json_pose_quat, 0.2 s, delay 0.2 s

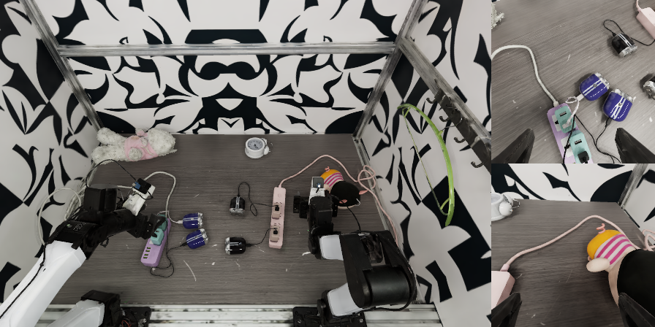R 371 -307 86, 90 -14 -40, -11 -99 11, 97. L 260 215 160, 58 -40 -71, -53 -85 4, 77. Camera -132 -67 891, 63 0 -78, 0 -100 0
{"right": {"position": [0.371, -0.307, 0.086], "rotation": [0.075, 0.837, -0.017, 0.541], "gripper": 0.097}, "left": {"position": [0.260, 0.215, 0.160], "rotation": [0.124, 0.892, -0.247, 0.358], "gripper": 0.077}}

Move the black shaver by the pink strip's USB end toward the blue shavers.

{"left": {"position": [0.236, 0.161, 0.179], "rotation": [0.135, 0.849, -0.368, 0.355], "gripper": 0.075}}
